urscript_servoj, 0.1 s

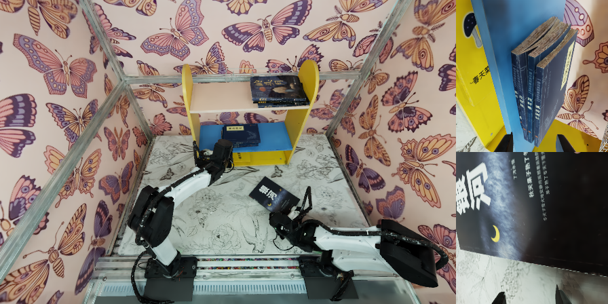R joints 60 68 16 -2 29 107, 191 -128 30, 66 21 -72, -58 -48 -67, 35. L joints -34 97 69 -2 -18 -106, 444 74 213, 86 -20 -47, 48 1 88, 34. Camera -126 66 883, 64 1 -77, -1 -100 -2
servoj([1.0496, 1.1938, 0.2747, -0.0339, 0.4982, 1.8693]) # right
rq_move(159) # right
servoj([-0.5916, 1.6871, 1.2041, -0.0344, -0.3147, -1.8538]) # left
rq_move(163) # left

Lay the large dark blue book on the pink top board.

servoj([-0.5914, 1.6896, 1.2040, -0.0379, -0.3136, -1.8537]) # left
rq_move(161) # left
